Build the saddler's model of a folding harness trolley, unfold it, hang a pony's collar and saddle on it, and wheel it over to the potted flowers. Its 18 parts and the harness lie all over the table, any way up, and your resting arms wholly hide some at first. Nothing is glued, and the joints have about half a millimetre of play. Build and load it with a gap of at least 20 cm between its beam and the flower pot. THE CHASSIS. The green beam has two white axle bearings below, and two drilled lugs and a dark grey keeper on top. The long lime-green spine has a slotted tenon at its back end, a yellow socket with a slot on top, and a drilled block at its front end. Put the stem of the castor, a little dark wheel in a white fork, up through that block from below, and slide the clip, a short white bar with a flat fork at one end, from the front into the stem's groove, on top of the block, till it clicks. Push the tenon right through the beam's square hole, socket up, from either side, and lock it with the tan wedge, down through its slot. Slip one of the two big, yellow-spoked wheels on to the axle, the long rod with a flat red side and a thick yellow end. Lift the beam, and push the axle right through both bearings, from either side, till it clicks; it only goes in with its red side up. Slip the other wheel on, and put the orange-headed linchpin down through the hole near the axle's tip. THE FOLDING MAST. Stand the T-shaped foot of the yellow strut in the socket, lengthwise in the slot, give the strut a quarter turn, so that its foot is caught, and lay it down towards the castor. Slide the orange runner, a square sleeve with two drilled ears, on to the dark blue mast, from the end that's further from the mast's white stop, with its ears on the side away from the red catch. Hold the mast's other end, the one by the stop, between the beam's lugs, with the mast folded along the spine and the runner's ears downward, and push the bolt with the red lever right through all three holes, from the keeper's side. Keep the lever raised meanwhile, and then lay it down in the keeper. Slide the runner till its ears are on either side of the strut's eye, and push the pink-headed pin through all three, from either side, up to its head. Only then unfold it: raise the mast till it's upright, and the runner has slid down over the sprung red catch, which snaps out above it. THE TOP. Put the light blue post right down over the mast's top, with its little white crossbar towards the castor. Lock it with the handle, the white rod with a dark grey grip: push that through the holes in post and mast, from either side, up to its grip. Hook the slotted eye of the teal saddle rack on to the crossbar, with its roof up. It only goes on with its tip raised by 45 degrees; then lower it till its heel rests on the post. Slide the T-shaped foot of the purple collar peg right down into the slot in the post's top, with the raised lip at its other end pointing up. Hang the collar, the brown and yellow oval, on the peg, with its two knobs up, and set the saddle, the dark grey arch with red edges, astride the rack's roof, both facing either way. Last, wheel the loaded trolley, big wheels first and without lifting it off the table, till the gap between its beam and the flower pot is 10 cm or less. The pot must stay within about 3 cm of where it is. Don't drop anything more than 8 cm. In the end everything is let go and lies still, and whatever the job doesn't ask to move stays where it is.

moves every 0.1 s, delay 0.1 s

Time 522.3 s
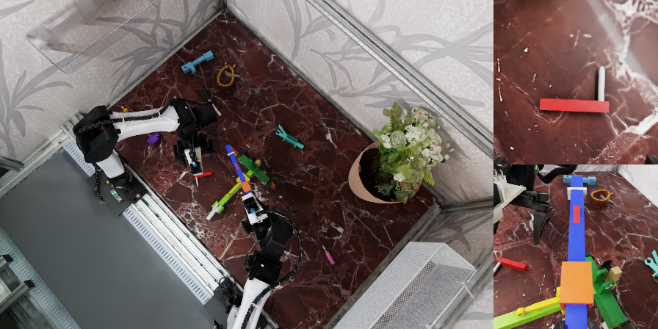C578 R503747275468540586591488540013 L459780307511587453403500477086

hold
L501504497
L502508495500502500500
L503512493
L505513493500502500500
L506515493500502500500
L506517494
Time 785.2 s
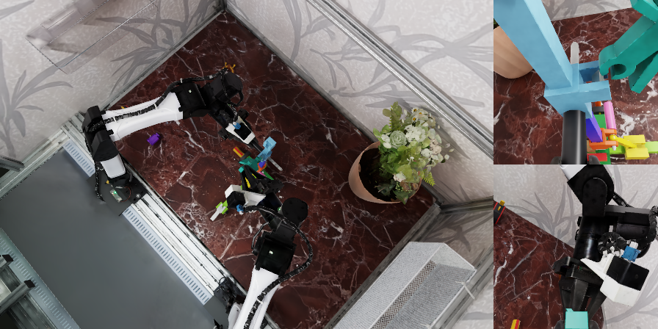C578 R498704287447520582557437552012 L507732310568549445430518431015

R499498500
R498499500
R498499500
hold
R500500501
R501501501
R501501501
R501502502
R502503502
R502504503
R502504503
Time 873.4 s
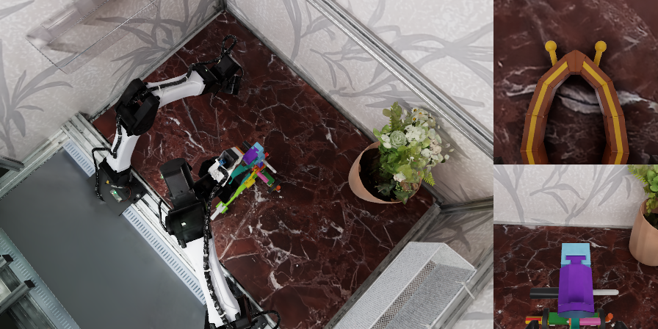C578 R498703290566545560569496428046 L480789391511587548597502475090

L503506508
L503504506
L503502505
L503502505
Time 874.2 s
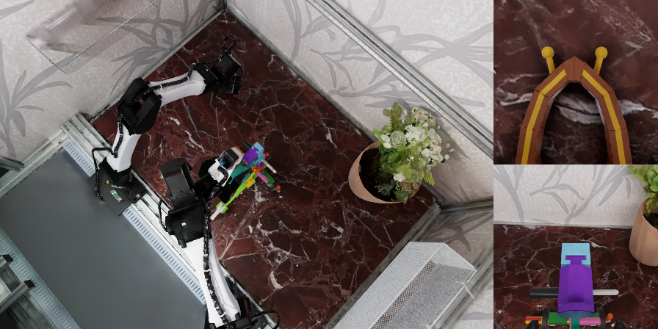C578 R498703290566545560569496428046 L480791392512587548597501474090

L501501502
hold
hold
hold
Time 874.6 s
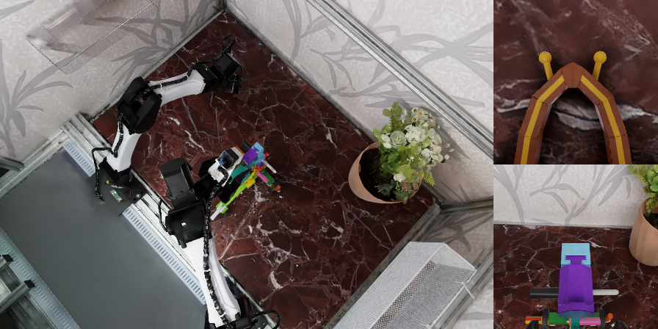C578 R498703290566545560569496428046 L481791393514587548596500473090

L500500500500500500460
L499500500500500500460
L499500500500500500460
L499500500501500500460
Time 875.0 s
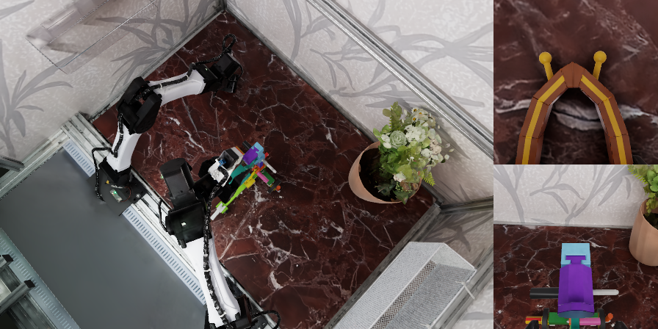C578 R498703290566545560569496428046 L481791393514587548596500473067

L499500500500500500460
L499500500500500500460
hold
hold
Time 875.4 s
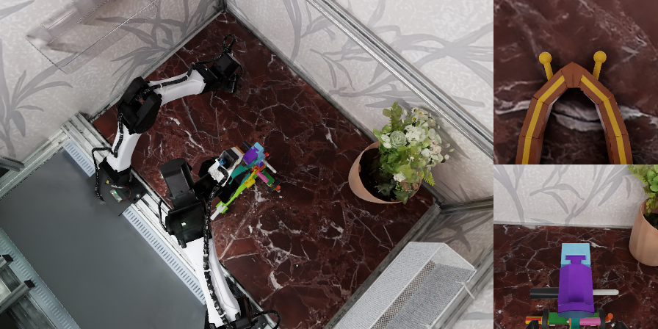C578 R498703290566545560569496428046 L481791393514587548596500472067

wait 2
L500495500
L500489500
L500483500
L501478500
L501475498500505500490
L500475495500509500490
L498474483499516500490
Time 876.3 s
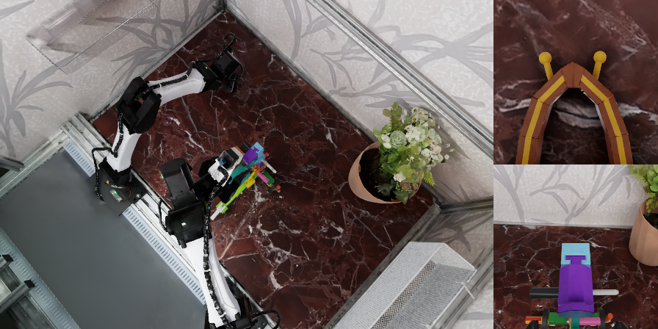C578 R498703290566545560569496428046 L481790393513588546596501471067

L497472473499521500490
L495473462499525500490
L497475458500526499490
L500479468501520498490
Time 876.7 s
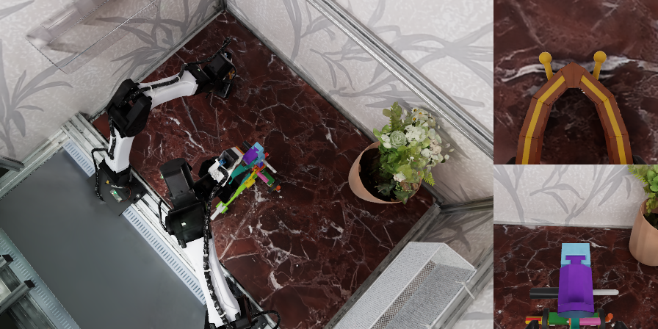C578 R498703290566545560569496428046 L477787385518590540589502454067

L502481468501520497490
L503483465501521497490
L501484465501519497490
L501483462501520497490
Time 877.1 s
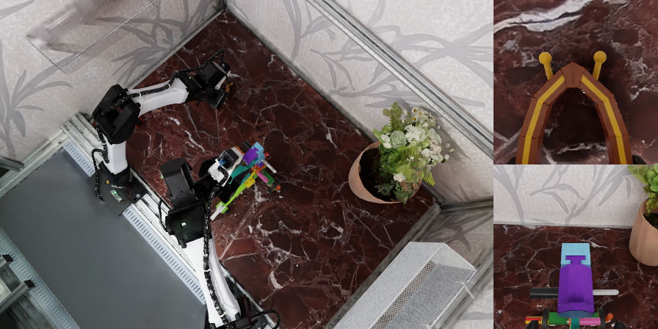C578 R498703290566545560569496428046 L473786374524591533579502438067

L502483461501521496490
L501485463501519496490
L500486461501520496490
L499486459501520496490
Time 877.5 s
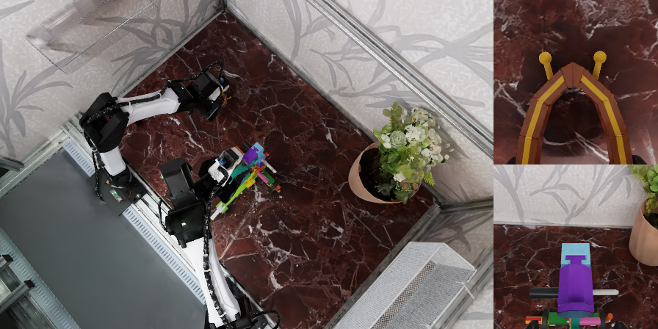C578 R498703290566545560569496428046 L471785363529592528566502425067

L499487461501519496490
L498488459501519496490
L498489458501520495490
L497491460501519496490
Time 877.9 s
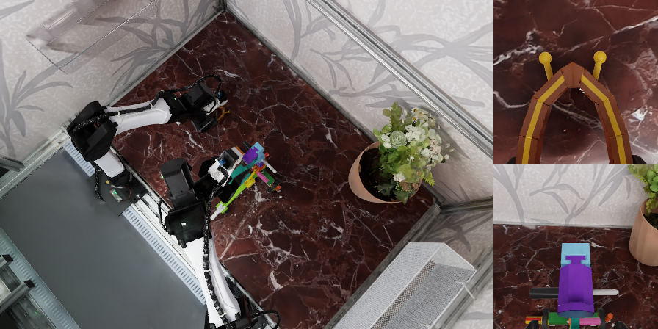C578 R498703290566545560569496428046 L468784351534592521552501415067

L497491458501520495490
L498491458501520495490
L497493460500519495490
L497493459500520495490
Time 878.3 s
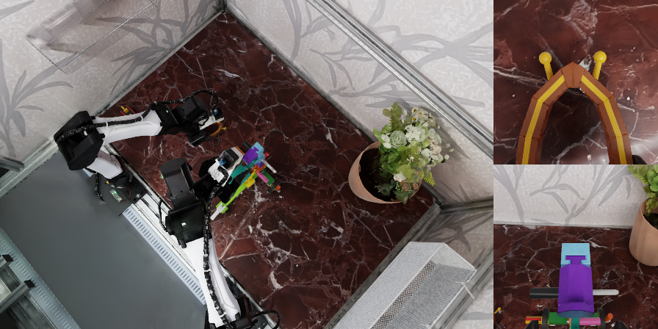C578 R498703290566545560569496428046 L464784338538591515535500406067

L496494457500520495490
L497495460500519495490
L497495459500520495490
L496496458500521495490
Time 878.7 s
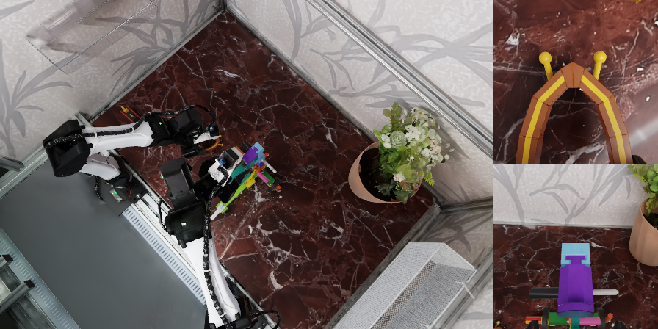C578 R498703290566545560569496428046 L461785326541591507517500401067

L497496464500518495490
L497497464499519495490
L497498467499518494490
L497499468499517495490
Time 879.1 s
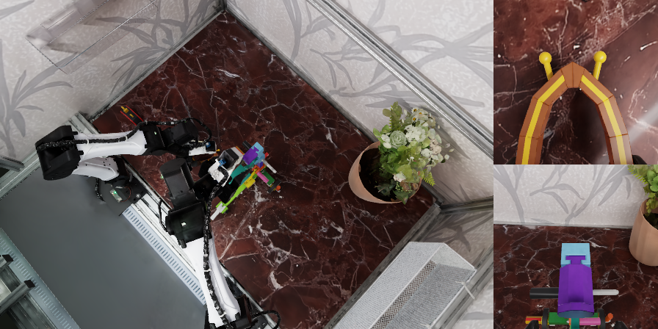C578 R498703290566545560569496428046 L459786315543590500499500400067

L498499471499518494490
L501498476499517494490
L501498480499516494490
L502498484499514494490
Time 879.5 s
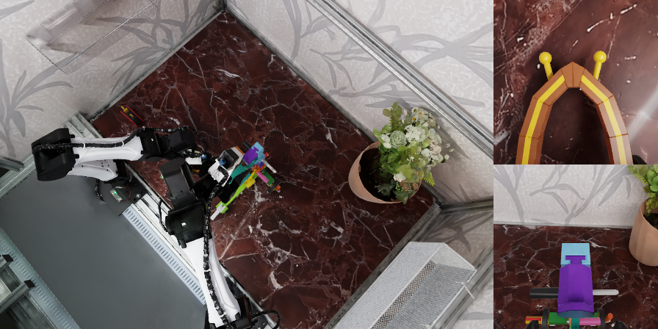C578 R498703290566545560569496428046 L457788308544590493484500401067

L503498488499512494490
L504499491499509495490
L505501493499506495490
L505500493498504496490
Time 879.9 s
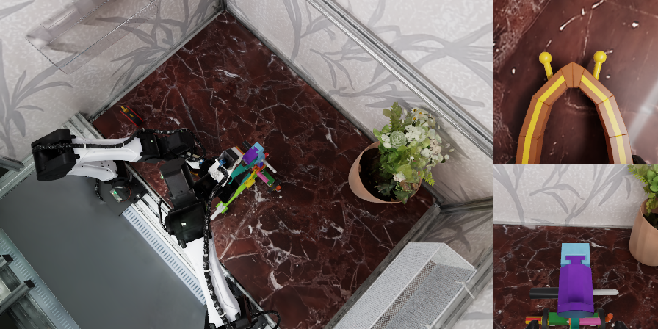C578 R498703290566545560569496428046 L456789306545589489475501403067

L504503493498503497490
L504505494498503498490
L503504494498503498490
L502502494498502498490
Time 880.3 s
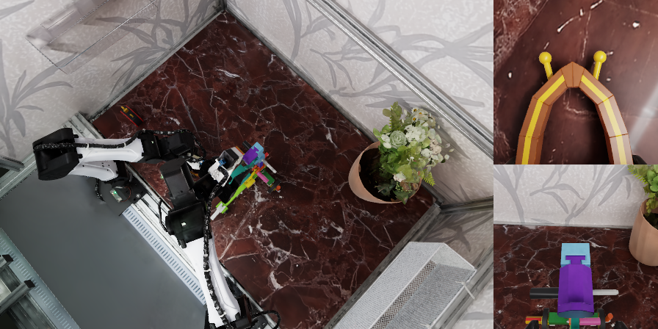C578 R498703290566545560569496428046 L457791306546588489473502404067

L503498494498502498490
L502498494498502498490
L502498494498502498490
L502498494498502498490
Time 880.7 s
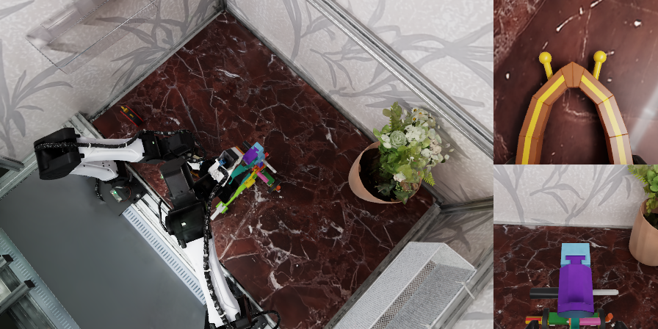C578 R498703290566545560569496428046 L457791306546588489473502404067

L501498495498502499490
L501498497
L501498498
L501498499
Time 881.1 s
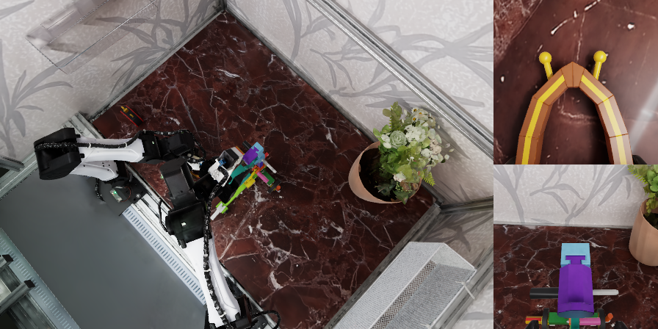C578 R498703290566545560569496428046 L457791305547587487472500404067

hold
hold
hold
R500490496499500502500 L501500500
R499481493498501503500 L501501500
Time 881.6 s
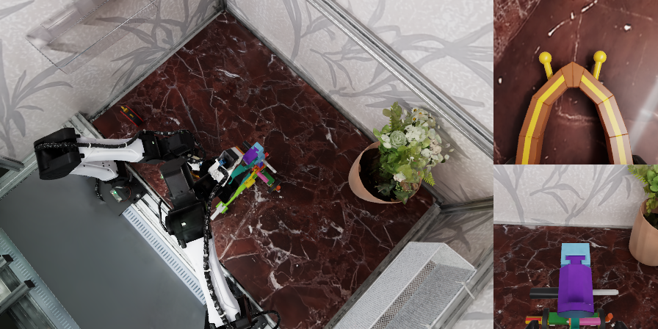C578 R498703290566545560569496428046 L457791305547587486471500404067

R509473488497503506500 L501501500500499500520
R519480486494505508500 L500501501500499500520
R520497487490504506500 L501501501500499500519
R526517488487504506500
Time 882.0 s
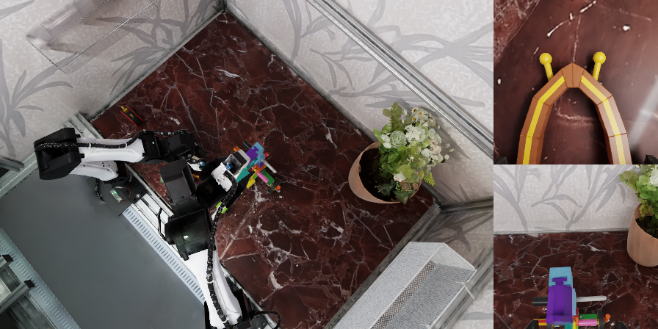C578 R502689286565547560567504426046 L457791305547587486471500404086

R527531489487503507500
R527532491489503508500
R525530491494502509500 L499499501
R521527494499501509500 L497498501
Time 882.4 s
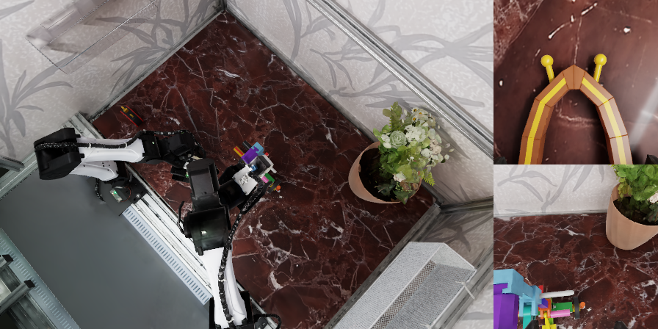C578 R512697281566558549561497421046 L458791305548587486471500404087

R518527498500501508500 L496497501
R516530504502501508500 L495495501
R514534508502500508500 L494493501
R510530508502500507500 L494494500
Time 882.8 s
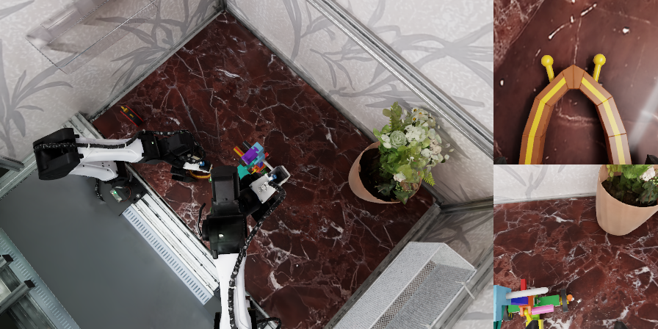C578 R520707276563564543558498418046 L457790305548587486471501404087

R506524509504500506500 L494493501
R503521511505500506500 L494492502
R501515509504499504500 L494490502
R501507509504499503500 L494489502
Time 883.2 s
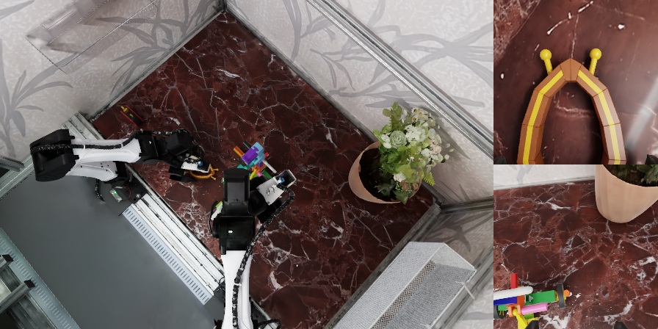C578 R523717276560568541557500418046 L456789305547587486472500404087

R499499509504499502500 L495488502
R500498507504499501500 L494489503
R500498505 L495486502500501505500
R500499505 L495484500500500509500
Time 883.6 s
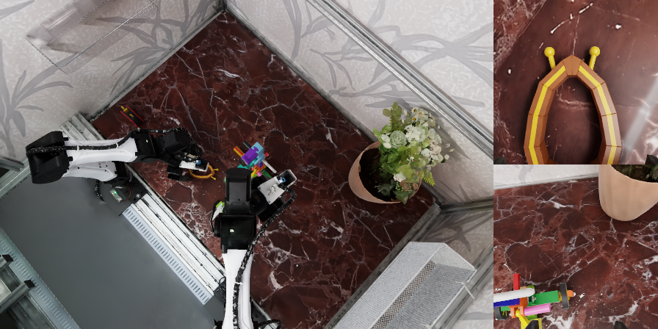C578 R522718277559568543557502418046 L455786305547587486472500404087

R500500504 L497482499501500515500
R500501503 L495486499502499522500
L493492498503498528500
L490495499504496531500
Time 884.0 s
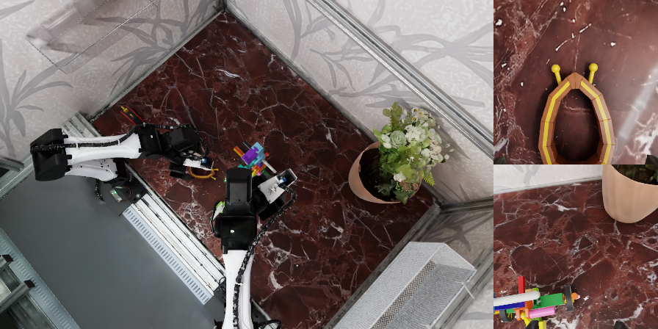C578 R522717278559568545557504418046 L459779305539591486470498405087

L489498500506496532500
L487499501507496532500
L484501503506496525500
L483501503508497524500
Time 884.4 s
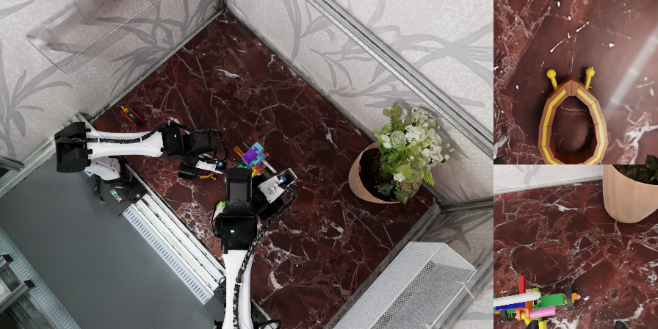C578 R522718278559568545557504418046 L462777303516598490471495405087

L484500503509498524500
L488499503508499521500
L489501504510499522500
L486501505511499524500
